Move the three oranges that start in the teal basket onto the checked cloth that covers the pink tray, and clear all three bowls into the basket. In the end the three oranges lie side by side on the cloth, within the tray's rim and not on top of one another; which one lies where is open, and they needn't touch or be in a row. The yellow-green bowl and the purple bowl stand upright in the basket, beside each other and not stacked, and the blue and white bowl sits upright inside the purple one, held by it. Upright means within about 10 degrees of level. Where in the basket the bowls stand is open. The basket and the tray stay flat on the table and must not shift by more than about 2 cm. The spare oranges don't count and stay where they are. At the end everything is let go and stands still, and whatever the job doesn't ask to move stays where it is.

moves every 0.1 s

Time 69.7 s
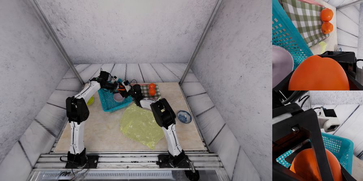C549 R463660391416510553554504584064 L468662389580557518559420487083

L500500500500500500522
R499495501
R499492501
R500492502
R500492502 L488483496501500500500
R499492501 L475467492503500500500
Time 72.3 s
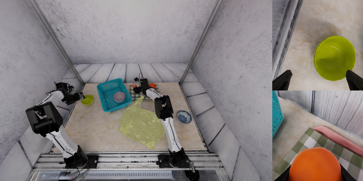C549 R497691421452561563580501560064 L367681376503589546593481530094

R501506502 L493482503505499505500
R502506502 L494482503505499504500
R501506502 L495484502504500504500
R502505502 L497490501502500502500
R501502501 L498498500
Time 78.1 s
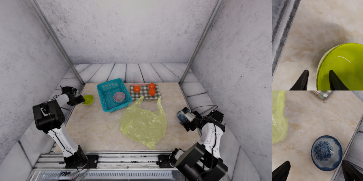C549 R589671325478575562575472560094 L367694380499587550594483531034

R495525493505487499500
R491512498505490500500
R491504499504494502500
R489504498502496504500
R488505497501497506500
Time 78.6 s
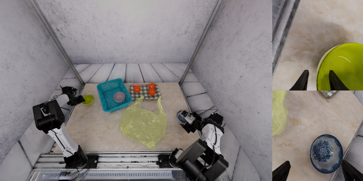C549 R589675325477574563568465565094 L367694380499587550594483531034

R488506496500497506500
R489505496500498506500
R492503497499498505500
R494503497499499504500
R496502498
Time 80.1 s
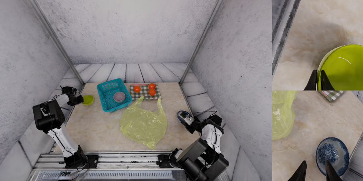C549 R586676323471572563568469566035 L367694380499587550594483531005

hold
hold
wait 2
R502513506 L499482499
R503525511 L499464498502500500496
R504538517 L502442499502499498496
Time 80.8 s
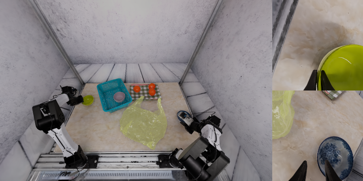C549 R586681324470572562568471567034 L367693379501588547593483531005

R506541522 L505422504505498496496
R509531523502501496500 L516410510506497495496
R512522521503502495500 L527411509505496492496
R513509516504503494500 L545424509502496491496
R510503511503503495500 L559435510500496490496
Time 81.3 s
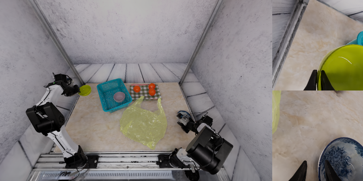C549 R586692329469572562568472567034 L371664384501584554592478533005

R507500507501502496500 L570451513499495490496
R505500505500501497500 L572463518499492492496
R504500504 L570486523497490494496
R504500503 L567506529496489496496
R503500503 L560533531494489498496
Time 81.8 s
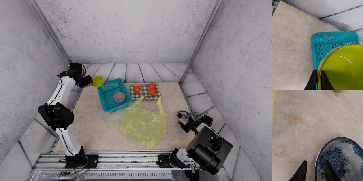C549 R587693330471572563568469566034 L403647393508582556590470532005

R503500502 L553548532494488500496
R502500502 L540560529495488503496
R502499501 L531564530498488505496
L520566528500490507496
R501499501 L513572526500491508496
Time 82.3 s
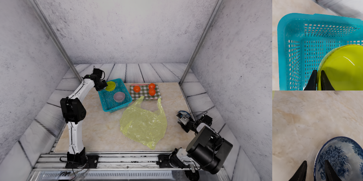C549 R588693330472573563568469566034 L424672402500589546588478542005

R501499501 L505567524500493507496
L501559524501494506496
L498541521503495504496
L498527518504496502496
L499513514505497501496
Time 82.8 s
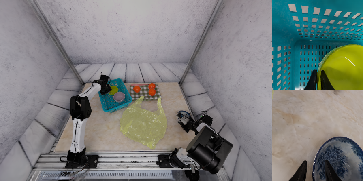C549 R588693330472573563568469566034 L425690406494590544587483546005

L499508511504498501496
L499508507502498501496
L499509505
L499510504
L499510504
L499509504
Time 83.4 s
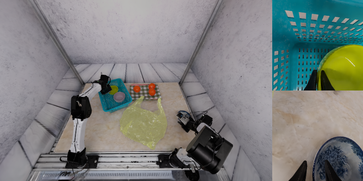C549 R588693330472573563568469566034 L425691408493589546587482547005

L500506503
L500501502
L501497502
L501496502
L501497501
L501497501
L501497501
L500497501
L500497501
L500497501
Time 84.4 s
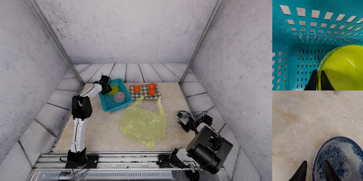C549 R588693330472573563568469566034 L425693409492588546586483547005

L500498500
hold
hold
hold
R500500500500500500466 L500499500500500500520
R500499500500500500466 L500499500500500500520
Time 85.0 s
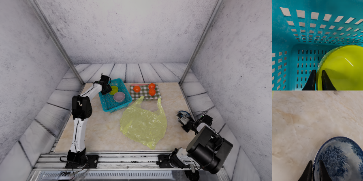C549 R588693330472573563568469566011 L425693409492588546586483547016

R500499500500500500485 L500499500500500500515
R500499500500500500494
R500499500501500500494
R500499500501500500494
R500476499503500497494 L499473497503500500500
R500453498506500494494 L498447494505500499500
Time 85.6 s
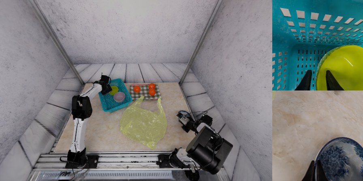C549 R587691330472573562568469566007 L425692409492588546586483547024

R490432495508501493494 L498417484508507502500
R481421495509501492494 L498390476511514505500
R464427493505502496494 L491388463513522508500
R451436492 L486406449511528510500
R445446495497503504494 L476444438507531512500
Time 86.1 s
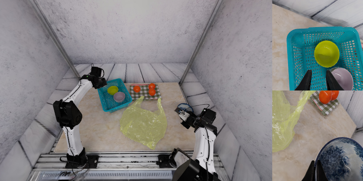C549 R575662328476568569562456564007 L423655397497580561594482528024

R446451498496506504494 L466468440506533513500
R445453504498508502494 L458485442506534513500
R446452509500510501494 L457488445507536512500
R446454516502512500494 L463488448508537510500
R447455523504515499494 L469488451509537509500
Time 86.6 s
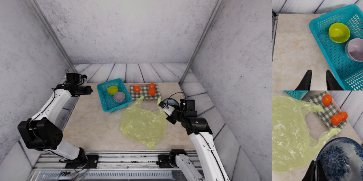C549 R548647328469571563557461572006 L404649375506578562600494498024

R446463531505516499494 L478491460508533507500
R445468536507517499494 L487495466506530505500
R444474541508517500494 L499499478503523502500
R440473544511516502494 L507503485501516500500
R436473548513514504494 L511504489500511499500
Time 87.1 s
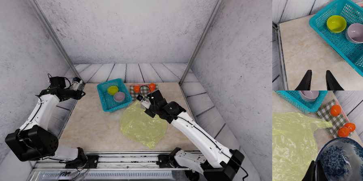C549 R515644336476578558555462574006 L395645365517574565596503471024

R432475550514512505494 L509503491500508498500
R430480550513510506494 L508503492500506498500
R428484550512509507494 L507503492500505497500
R428488550511508507494 L504502493500503498500
R428491551511507507494 L502499496
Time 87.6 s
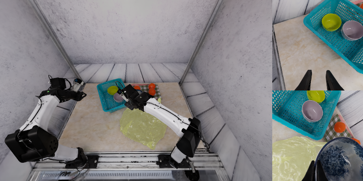C549 R485647350478578559557462573006 L397647363522574563594501466024

R430498552510506507494 L500498498
R432503553509505507494
R438512554507505508494
R443520554505505507494
R456528547502505507494
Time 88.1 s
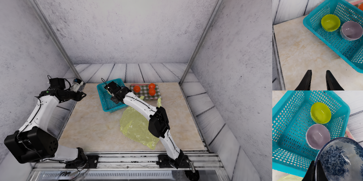C549 R458659369474576560560464572006 L397646363523574564594501465024

R466533541500504507494
R481529529499504506494
R489520524500504506494
R497503519503504506494
R498489516506504506494
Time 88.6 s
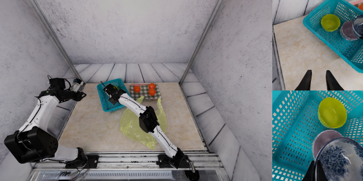C549 R451675375473580553561471574006 L397646363523574564594501465024

R498482514507504506494
R497482513507504505494
R497482513507504505494
R498482514508504504494
R498482513508503504494
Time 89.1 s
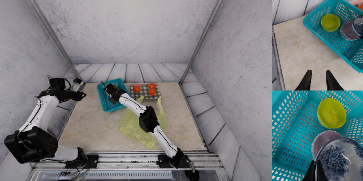C549 R450674376472579554562472573006 L397646363523574564594501465024

R498483512507503504494
R499486509505502503494
R501490506503502502494
R501491503
R501494501
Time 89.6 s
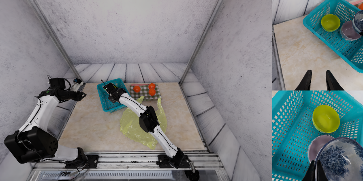C549 R450672379472576559565470570006 L397646363523574564594501465024

R500495500
R500496499
R500496499
R500498498
R500498499
R500498498
R500498498
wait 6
R496512501
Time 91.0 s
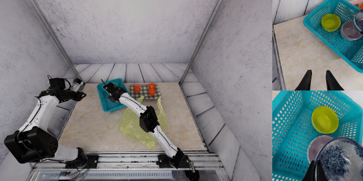C549 R450671379471575559565470570006 L397646363522574564594501465024

R491525503499499501494
R487537506
R485550509
R486554509
R488559507497498498494
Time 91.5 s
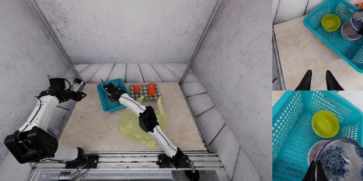C549 R447673381469573561566471569006 L397646363522574564594501465024

R491553504496498497494
R494543502497498498494
R495535502498499498494
R495532502
R496530501498499498494
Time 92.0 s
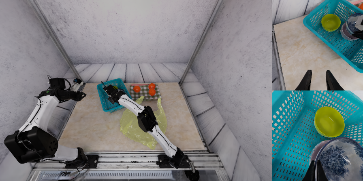C549 R446678381469574560566471570006 L397646363522574564594501465024

R496530501498499498494
R497529501497499498494
R499526499497499497494
R500518498497499498494
R500505499
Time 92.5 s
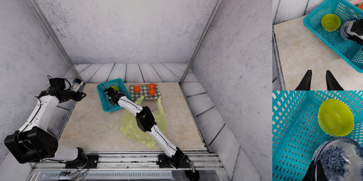C549 R445686382470575558565471571006 L397646363522574564594501465024

R501498499
R501498499
R501498499
R501498499
R501498499
R501498499
R501498499
R501498499
R502498499
R502498499
R502498499
R501498499
R502498499
R502498499
R502498499
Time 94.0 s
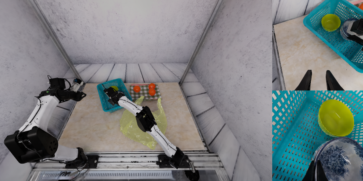C549 R445686382469575558565472571006 L397646363522574564594501465024

R501498499500500499518
R501498499500500499518
R500499499500500500515
R499497501
R498496502
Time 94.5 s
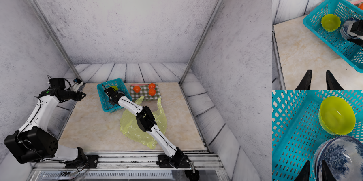C549 R446686381470577557564472572023 L397646363522574564594501465024

R498496502
R498470496503501503500
R498444491505501505500
R505423483505500506500
R514413478504500507500
R524437471501501502500
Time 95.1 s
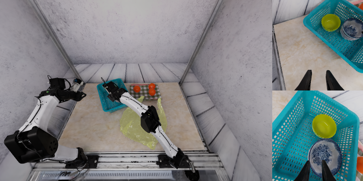C549 R448666379466571561566472570023 L397646363522574564594501465024

R530469467497501498500
R529507471494501493500
R524530477492501491500
R512531487494501493500
R505522494497501496500
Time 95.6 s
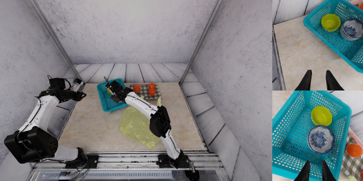C549 R459658369468575558564472571023 L397646363522574564594501465024

R500510498
R499505500
R498502500
R498502500
R499502500
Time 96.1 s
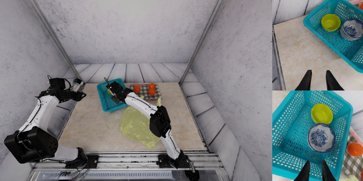C549 R460659369469575558564471571023 L397646363522574564594501465024

R498502499
R498501499
hold
hold
hold
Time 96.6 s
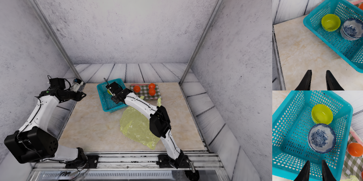C549 R459659369469575559565471570023 L397646363522574564594501465024

hold
hold
hold
hold
hold
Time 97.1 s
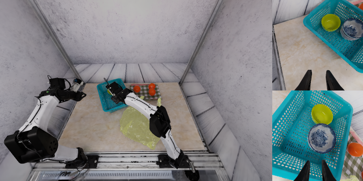C549 R459659369469575559565471570023 L397646363522574564594501465024

hold
hold
hold
hold
hold
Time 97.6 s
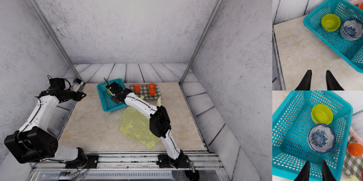C549 R459659369469575559565471570023 L397646363522574564594501465024

done
